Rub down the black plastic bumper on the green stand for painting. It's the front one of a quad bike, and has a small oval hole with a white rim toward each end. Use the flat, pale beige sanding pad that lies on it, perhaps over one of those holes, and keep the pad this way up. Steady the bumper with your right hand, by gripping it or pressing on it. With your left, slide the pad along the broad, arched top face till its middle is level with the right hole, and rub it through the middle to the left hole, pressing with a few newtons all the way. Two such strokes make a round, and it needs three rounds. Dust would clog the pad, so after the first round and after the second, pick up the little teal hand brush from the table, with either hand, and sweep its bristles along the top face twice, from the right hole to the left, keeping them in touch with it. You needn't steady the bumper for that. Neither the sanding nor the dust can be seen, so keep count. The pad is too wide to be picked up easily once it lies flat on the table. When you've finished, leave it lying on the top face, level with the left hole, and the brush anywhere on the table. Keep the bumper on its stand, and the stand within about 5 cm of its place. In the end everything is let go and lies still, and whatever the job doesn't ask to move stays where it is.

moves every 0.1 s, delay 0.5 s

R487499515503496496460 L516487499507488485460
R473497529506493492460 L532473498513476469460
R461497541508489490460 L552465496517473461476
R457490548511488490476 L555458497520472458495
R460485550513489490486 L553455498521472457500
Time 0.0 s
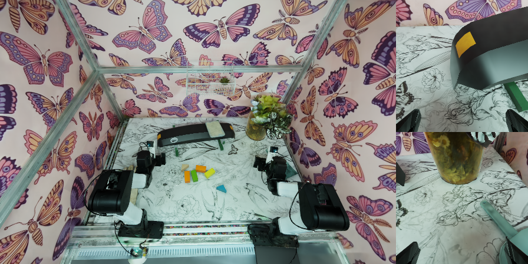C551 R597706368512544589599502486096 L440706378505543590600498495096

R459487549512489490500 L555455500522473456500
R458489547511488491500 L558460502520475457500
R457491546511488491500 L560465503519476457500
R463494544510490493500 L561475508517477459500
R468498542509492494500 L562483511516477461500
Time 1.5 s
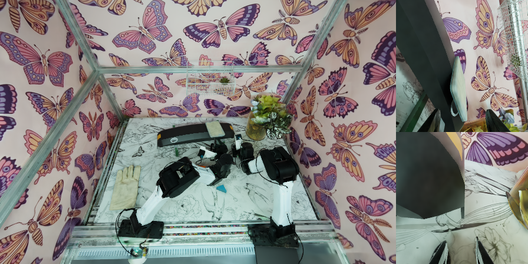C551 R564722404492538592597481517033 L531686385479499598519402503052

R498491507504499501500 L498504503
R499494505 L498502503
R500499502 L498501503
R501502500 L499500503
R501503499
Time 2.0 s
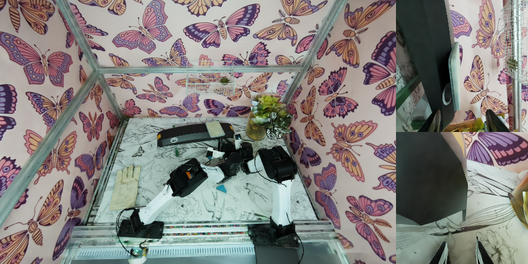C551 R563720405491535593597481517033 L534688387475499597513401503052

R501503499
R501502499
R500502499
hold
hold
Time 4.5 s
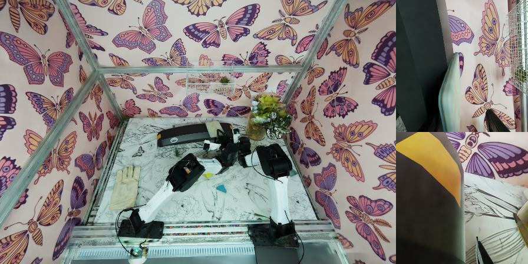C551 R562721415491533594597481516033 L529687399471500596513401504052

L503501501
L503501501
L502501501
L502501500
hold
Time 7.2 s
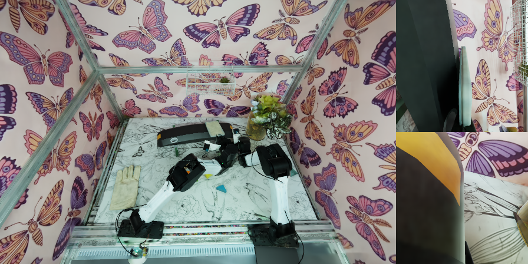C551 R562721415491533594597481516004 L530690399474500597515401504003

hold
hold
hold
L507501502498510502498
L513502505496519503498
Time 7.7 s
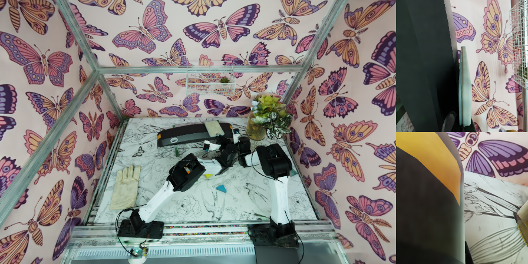C551 R562721415491533594597481516004 L529690399473500596514401504003

L519501505496518503498
L525498505497515502498
L523499501498510502498
L517499499499507501498
L510502498499504501498
L508504497499503501498
L507504497
L507503497
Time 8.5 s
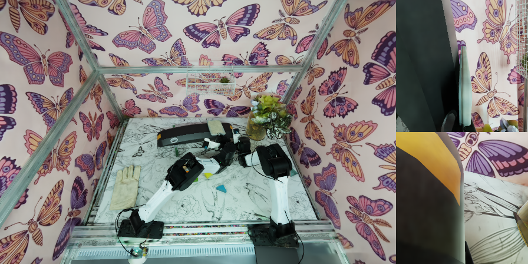C551 R562721415491533594597481516004 L533689402485502599516401504003

L506502497
L505501497
L503500497
L501500499
L500500500
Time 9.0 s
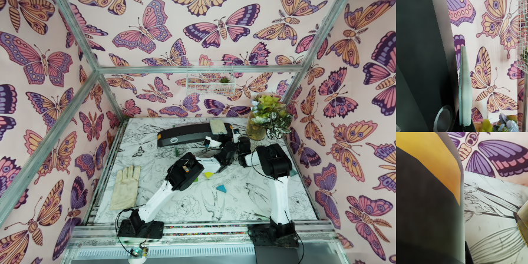C551 R562721415491533594597481516004 L534690402487502599517402505003

hold
hold
L499516500499500501498
L498533500498499502498
L480527498497499501498
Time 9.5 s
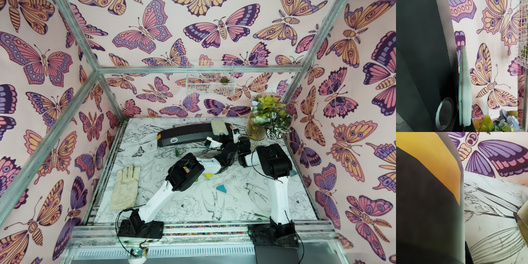C551 R562721415491533594597481516004 L536690401489503599518402505003

L461519495496500502498
L438516490495500501498
L419513488494496499498
L406514492495493496498
L399516494495491494498
L398518494495491493498
L399521492494491493498
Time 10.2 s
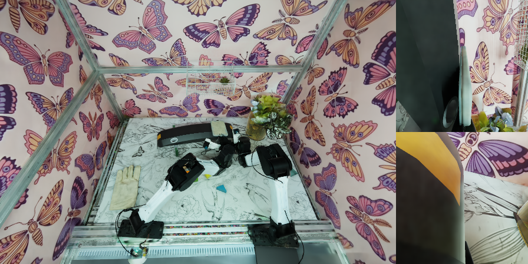C551 R562721415491533594597481516004 L533691399496501600512401501003

L401524490494492493498
L403526488494493493498
L407529486493494492498
L410531485493495492498
L424532485492496494498
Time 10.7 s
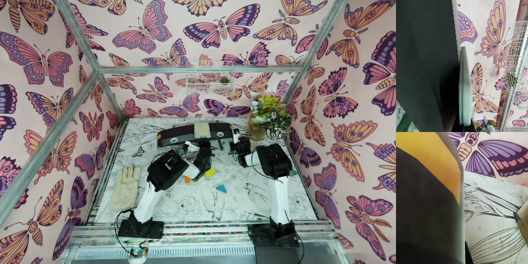C551 R562721415491533594597481516004 L502689394497500600498400500003

L435532486492497495498
L462504490495497497498
L480478492498496498498
L516478498498497503498
L543482503499497506498
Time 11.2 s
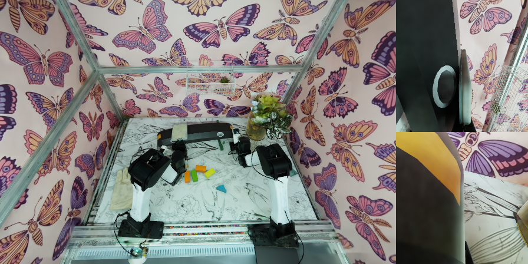C551 R562721415491533594597481516004 L469691391493499600484401498003

L569492508498498510498
L576499510496497513498
L572505511495494516498
L569507511495492517498
L570509511495492518498
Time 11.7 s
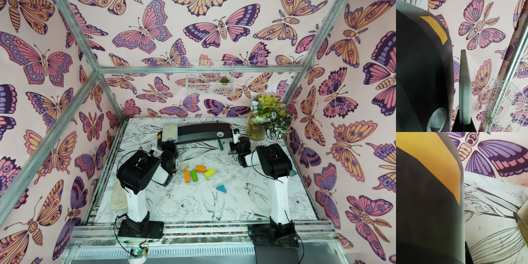C551 R562721415491533594597481516004 L471686391493499600483402498003

L570510511495492518498
L569513511495493518498
L568516511495493519498
L556520509495494518498
L546523508495495517498
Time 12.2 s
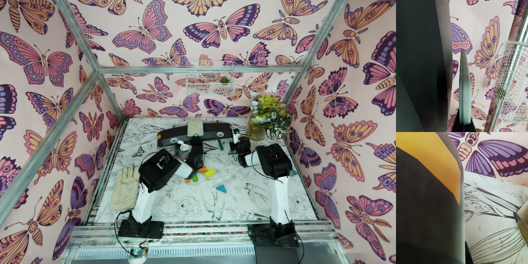C551 R562721415491533594597481516004 L509685397495500600496400499003

L519531504494495515498
L500535502494495512498
L471523498495495509498
L452516495494496507498
L429514490494496503498
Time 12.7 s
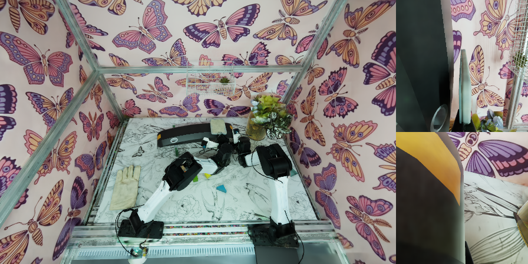C551 R562721415491533594597481516004 L537690401494500600509400501003

L409512491494492500498
L399514494495490495498
L395515496495490493498
L396518494495490493498
L397521492494491493498
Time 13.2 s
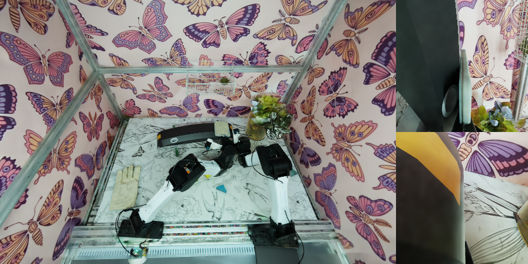C551 R562721415491533594597481516004 L532691397499501600512401501003

L400524490494492493498
L402526488494493493498
L405529486493494492498
L409532485493494492498
L422532485492495494498
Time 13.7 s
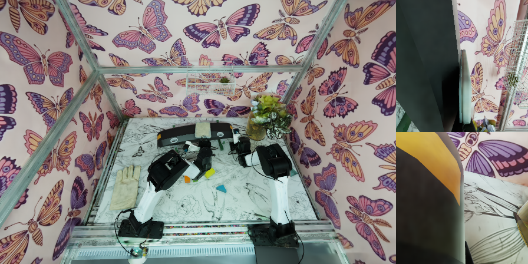C551 R562721415491533594597481516004 L502689395497500600498400500003

L435532486492496494498
L451504488495497496498
L460476489499496496498
L474476491498497498498
L487480494
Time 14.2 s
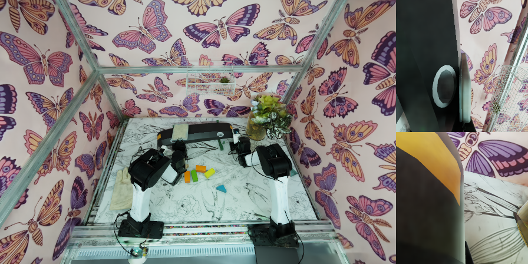C551 R562721415491533594597481516004 L469691391493499600484401498003

L496494495
L496502496
L495499496
L495496496
L495494496
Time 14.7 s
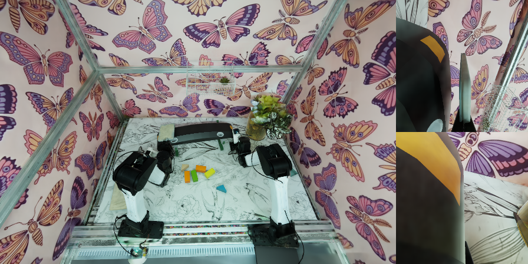C551 R562721415491533594597481516004 L456686389489500599479402498003

L496493497
L498493499
L499496500
L500497500
L500497500
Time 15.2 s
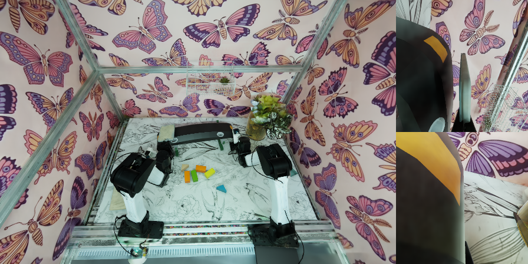C551 R562721415491533594597481516004 L455688388490504599480402501003

L500498500
hold
hold
hold
hold
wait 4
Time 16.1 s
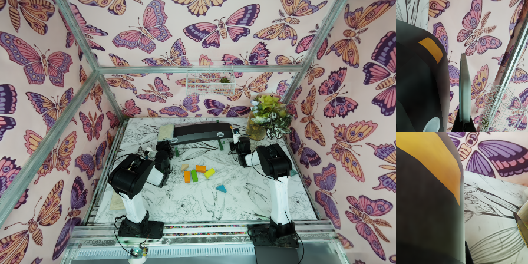C551 R562721415491533594597481516004 L455687388490502599479402500003

hold
R501500500500500500532 L488500494499501505498
R500500500500500500532 L476499489499503509498
R501498501501501500521 L464498484498502512498
R502495502502502500500 L462494483499502512498
R505493488501502499500 L466493484499503512498
R508492474 L467496484498504512498
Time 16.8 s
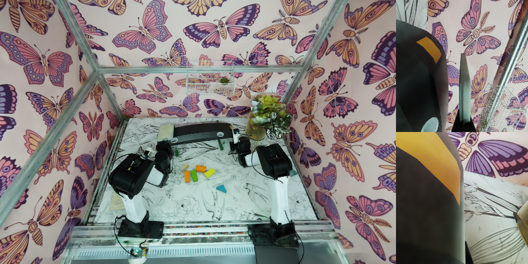C551 R562721415490533594597481517013 L454687388490502599480402500003

R508483452498501500512 L462498483498501511498
R506469441497500501512 L457500482497498510498
R511467434494500504506 L473502489497499508498
R515468434493501506500 L492503496497502506498
R521483431488500508500 L506505501497504504498
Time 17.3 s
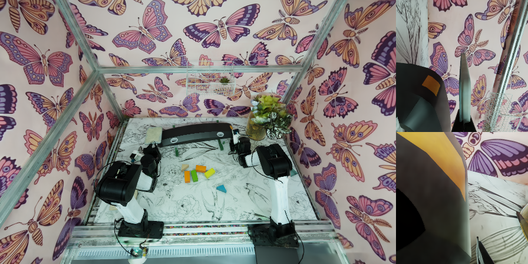C551 R563723409489536592597482518037 L433684380486501599492400500003

R525499426483499508500 L507506501497504503498
R535506430481497506500 L505506500497502502498
R539506434482495505500 L505505500497502502498
R551505450484493502500 L503505500497501501498
R559508460485491499500 L503503500
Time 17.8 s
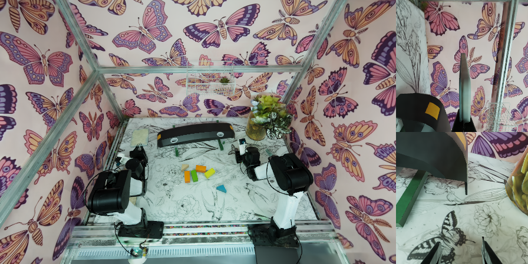C551 R568715380484547587597490523046 L423683376482500598497400500003

R567508477487492498500 L502501500
R569503491490492497500
R556499506494489497500
R541504511495487498500
R529508516495487498500
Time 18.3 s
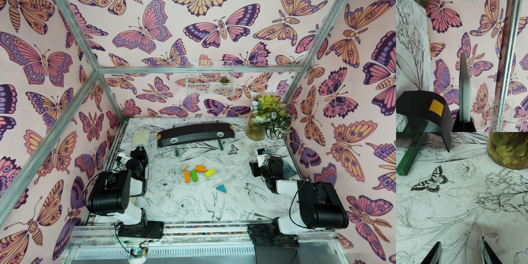C551 R589715361482560578598501522046 L423684376483503599499400503003

R527508521497489498500
R519503516499492498500
R510500507500495498500
R500499499499496499500
R499499499499497499500
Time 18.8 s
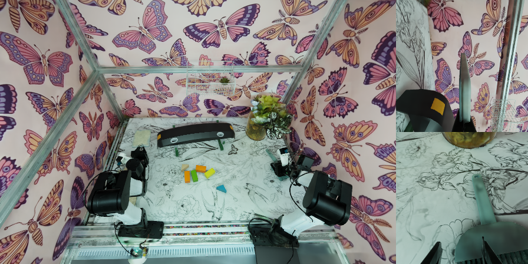C551 R616717364478568570596503527046 L424685376484503599499400503003

hold
R501498501
R502497501
R501498501
hold
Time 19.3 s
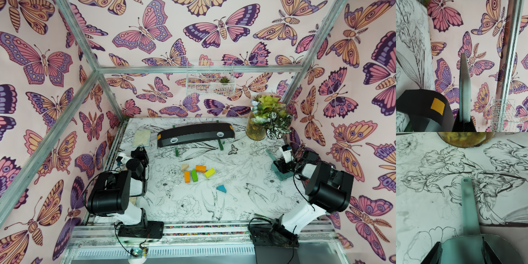C551 R619718367476568569595502531046 L424685376484503599499400503003

hold
hold
R501503510501498500500
R501508518501496500500
R501512525501496500500
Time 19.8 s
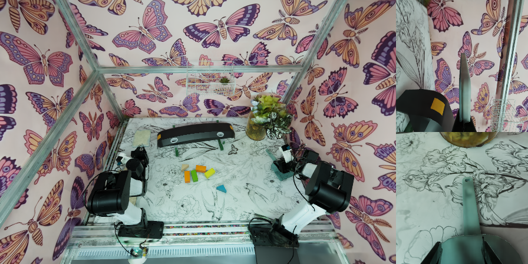C551 R619718367475569568595502533046 L424685376484503599499400503003

R499515525500496500500
R496512521501497499500
R496508517502498499500
R496508513
R496509512501499499500
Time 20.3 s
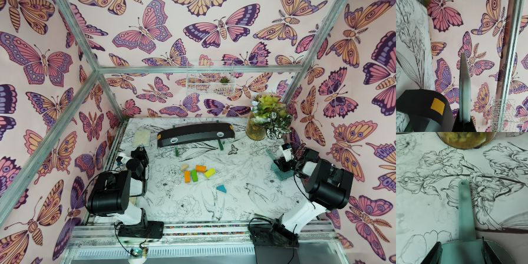C551 R621720371474569568594502534046 L424685376484503599499400503003

R498507510
R499503508
R500501505
R500501504
R500501504
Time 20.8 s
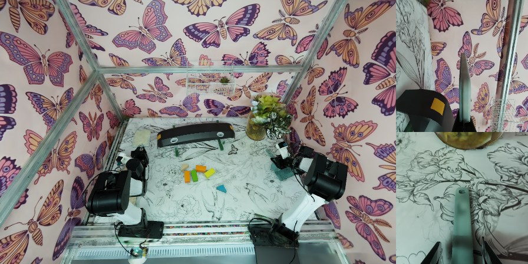C551 R619724377471569566592502538046 L424685376484503599499400503003

R500501504
R500502503
R501502502
R501502501
R501501500
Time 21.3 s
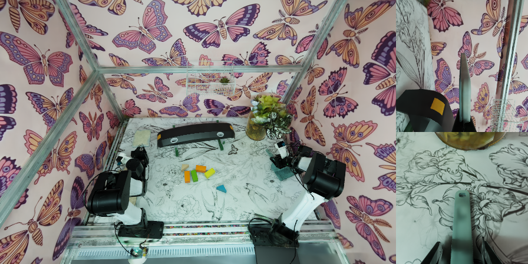C551 R619724378471569567592502538046 L424685376484503599499400503003

hold
hold
hold
R499500499500500500460
R499501499500500500460
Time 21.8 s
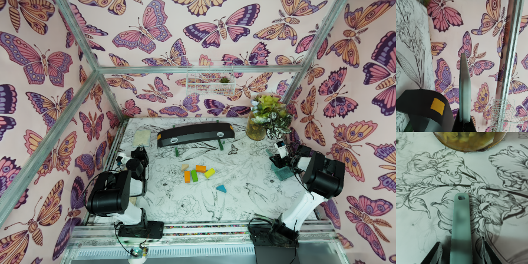C551 R619725379472568567592501538046 L424685376484503599499400503003

R500501499500500500476
R499500499500500501483
R499500499500500501483
R499500499500500501483
hold
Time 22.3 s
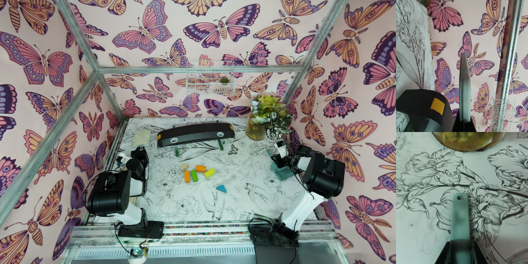C551 R619725379472569567593501538019 L424685376484503599499400503003

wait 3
R490496484499495501490
R481492470498491501490
R472489460497483502490
R469485457497477502490
R470484465500471501490
R469484468501467501490
R468483473502464501490
R469481477504463501490
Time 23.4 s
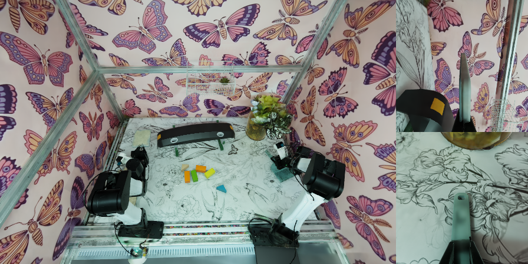C551 R614724372466570563589503545019 L424684376484503599499400503003

R469486476503462502490
R467493473500461503490
R466498471498461504490
R466498471498461504490
R470499475498463504490
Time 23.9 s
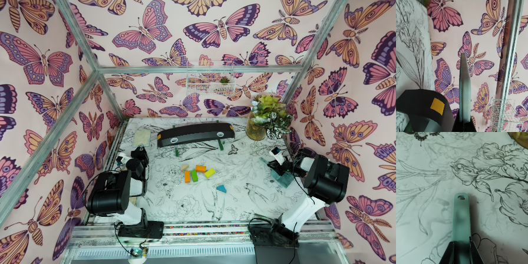C551 R606720364446570548566500575019 L424684376484503599499400503003

R473501480498465503490
R481505483497473503490
R487508484496480503490
R492503483495487503490
R495499485495492502490
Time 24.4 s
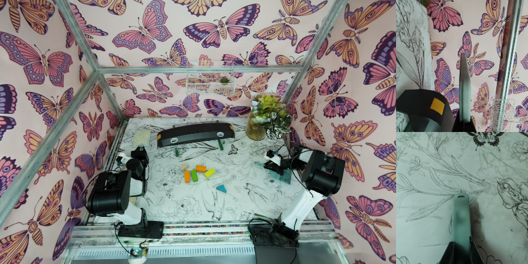C551 R598721360432569524531498595019 L424684376484503599499400503003

R496497487495494502490
R496497487495495502490
R497497488494496502490
R497497488494496501490
R497497489495497502490
